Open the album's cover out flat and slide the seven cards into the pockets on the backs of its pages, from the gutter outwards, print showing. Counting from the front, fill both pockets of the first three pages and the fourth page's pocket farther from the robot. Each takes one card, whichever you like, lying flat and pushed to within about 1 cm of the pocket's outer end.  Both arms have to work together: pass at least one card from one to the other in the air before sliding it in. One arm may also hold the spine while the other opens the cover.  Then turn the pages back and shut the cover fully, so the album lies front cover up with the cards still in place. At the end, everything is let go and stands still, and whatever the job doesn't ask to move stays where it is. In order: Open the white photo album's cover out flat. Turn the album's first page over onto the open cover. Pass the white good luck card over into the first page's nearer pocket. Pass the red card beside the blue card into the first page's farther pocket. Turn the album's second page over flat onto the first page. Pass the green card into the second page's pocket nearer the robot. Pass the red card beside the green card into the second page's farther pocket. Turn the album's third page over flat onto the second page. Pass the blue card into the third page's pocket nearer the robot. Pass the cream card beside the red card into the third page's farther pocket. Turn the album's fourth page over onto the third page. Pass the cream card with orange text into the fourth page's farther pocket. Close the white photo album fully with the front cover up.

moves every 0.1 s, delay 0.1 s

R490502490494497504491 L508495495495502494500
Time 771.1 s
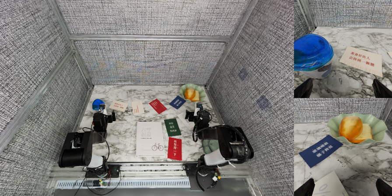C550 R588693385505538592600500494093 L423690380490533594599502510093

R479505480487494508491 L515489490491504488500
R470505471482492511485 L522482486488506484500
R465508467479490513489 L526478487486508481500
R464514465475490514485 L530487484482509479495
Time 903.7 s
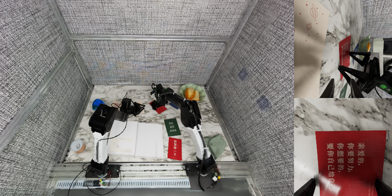C550 R522712408486596524581498558090 L494703399574540554532408523025

R503510497498500499495
R503511497497500499495
R503512495497500499495
R503512494496500499495
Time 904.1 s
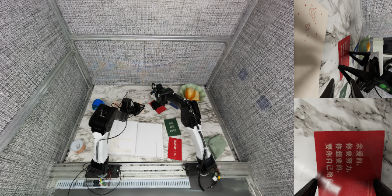C550 R522712408485596524581498558084 L494702399574540554533408523025

R503513492495500499495
R503513491493500500495
R503513491492500502495
R503511490491500504495 L506502505
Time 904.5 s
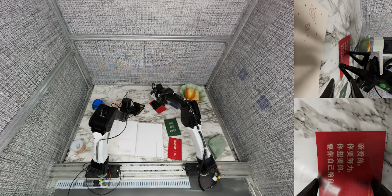C550 R522712409485596524581498558079 L494702399574540554533408523025

R503510489489500505495 L512505509
R504509489488500506495 L516507512
R504508488487500507495 L518509511
R504507487487499508495 L516509511
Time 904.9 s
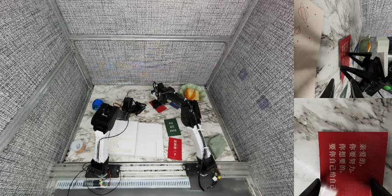C550 R521711410479595521582505557074 L498704402575539553533408521025

R504508486487499507495 L513507511
R503508486487499506495 L510507510499497499500
R503509486489499504495 L506504507499497499500
R503509486489499504495 L505504506499497499500
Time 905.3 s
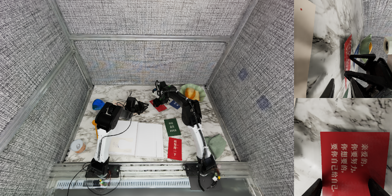C550 R522709410471594517581515556069 L502706405576539552533408521025

R504509486489499504495 L505503506499497500500
R504508487489499505495 L507502507
R504509487489498504495 L506502506
R504508487489498504495 L505505505499497500500
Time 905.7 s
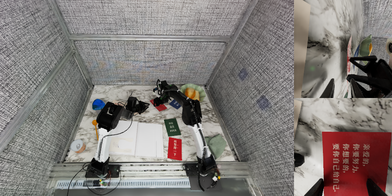C550 R521708410465593513580522556064 L504707406576539553533408521025

R505507488488498505495 L504507504498497500500
R505508487489499504495 L503507503498497500500
R505510487490499502500 L502504502498497500500
R504511486492499500500 L501501502
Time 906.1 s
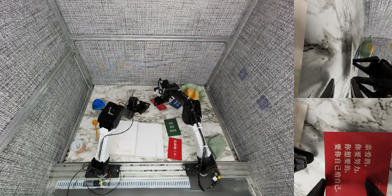C550 R522707411460591509578529555059 L505708407575539553533408521025

R504512487493499499500 L501501502
R504512487493499498500 L500501502
R504512487493499498500 L500501502
R504512487493499498500
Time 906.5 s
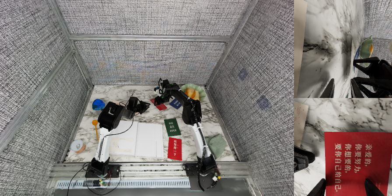C550 R522707411459591509578530555059 L505708407575539554533408522025

R504511487493499498500
R504511488493499498500
R504511488493499498500
R503510490494500499500
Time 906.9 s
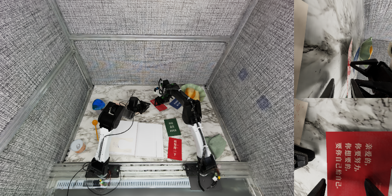C550 R522708409459591506578531555058 L505708408574539554532408523025

R500502496
R500502496
R500502496
R500503496
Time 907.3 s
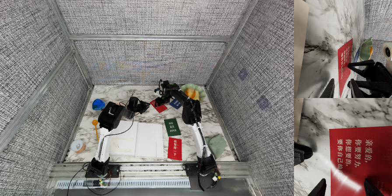C550 R523709408459591504578533554057 L505708408574540554532408523025

R500503496
R500503496
R500503496
R500503496
R500503496
R500503496
R500496496 L491493493
R500489496 L482486486
R507489492500499491500 L475481479
R512491490502499484500 L472472476
R517491491505498479500 L474472478504509499500
R523490490507498474500 L479478476504517499500
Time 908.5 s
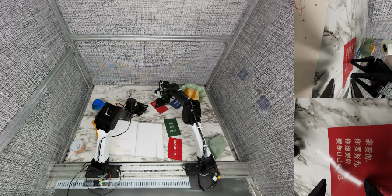C550 R525709406464593500579531553057 L500706402574542553533409526025

R526490488507498472500 L484487472503523499500
R529488488508498471500 L488494465502527500500
R522492495507498479500 L494494470502521499500
R514495501507499487500 L499490478502515499500
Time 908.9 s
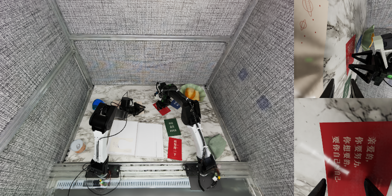C550 R530711401487599501582510556057 L494705396582541540537409520025

R507498506507500494500 L501486487503509498500
R504501506506500497500 L500485492504505498500
R504506504504500497500 L499484495504503498500
R504511502502500497500 L498484497504503498500
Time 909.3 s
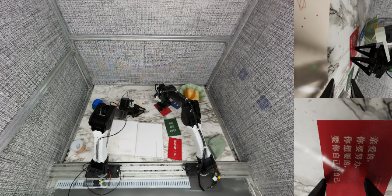C550 R532712399494600503582504557057 L494706393585541533538409517025

R504511502502500497500 L498486497503502499500
R504510502501500497500 L497493497
R502510493500504496500 L497500498
R501511485499507496500 L498504498
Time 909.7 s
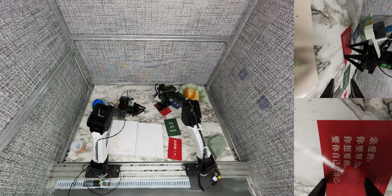C550 R532712399494600504582503557057 L494701393586539533537408512025

R499511477498510495500 L499505498
R499511471496512495500 L499503499
R496510467495513496500 L500502500
R493510463494513496500
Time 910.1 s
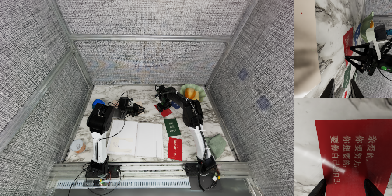C550 R533712396497600506586500551057 L494702392586539532537408513025

R491510462494513497500
R490510462494513497500
R489510462494512497500
R488510462495512498500
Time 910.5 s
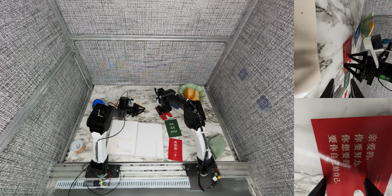C550 R532712388500600503592499539057 L494702392586539532537408514025

R490510470495508498500
R491510478496505499500
R492502492498500500500
R493494501500496501500
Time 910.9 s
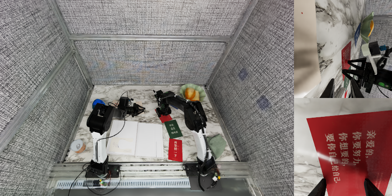C550 R531712383501600502595499531057 L494702392586539532537408514025

R493485500500496501500
R493477500500496501500
R488477510503497501516
R482477522507497502516
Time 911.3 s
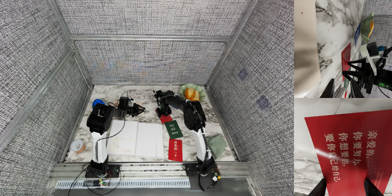C550 R532712381503600496595499532060 L494702392586539532537408514025

R477476532512498504510
R479475528513498505500
R480475527513498505519
R481475527513498505519
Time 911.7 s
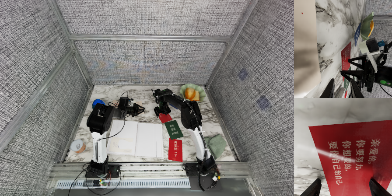C550 R530712384504600494594498533081 L494702392586539532537408514025

R480475529514498505511
R481475528514498504500
R482474527514498504500
R482474527514498504500
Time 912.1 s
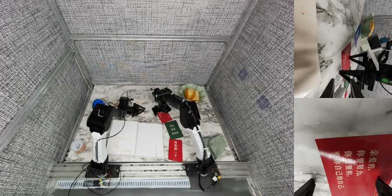C550 R528712388503600496594498533091 L494702392586540532537408514025

R482474526513498504500
R482474525513498504500
R484475522513498505500
R486475518512498504500
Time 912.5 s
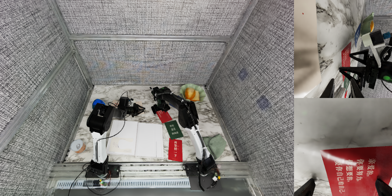C550 R527712390503600497594498533091 L494702392586540532537408514025

R486475517512498504500
R486475517512498504500
R486475518513498505500
R486476518512498505500
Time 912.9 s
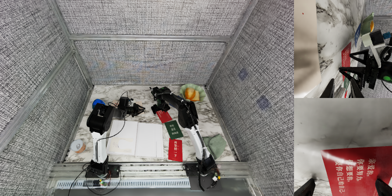C550 R526711390504600498594497534091 L494702392586540532537408514025

R489477516511499505500
R493478512508500504500
R497482508506500503500
R498489504503500502500
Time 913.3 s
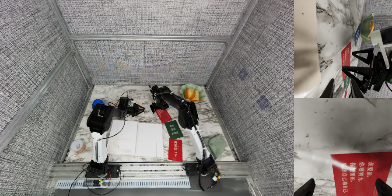C550 R523707393501600506594497535091 L494702392586540532537408514025

R500498501
R501503498
R501504498
R501504498
